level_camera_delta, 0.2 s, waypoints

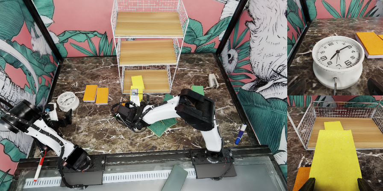R -37 748 478, 3 43 90, 100 -3 -1, 54. L -445 796 446, 5 25 97, 100 0 -5, 90. Camera 838, 0 82 57, 100 0 0

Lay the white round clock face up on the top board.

R488497500501498504459 L503495501502502499501
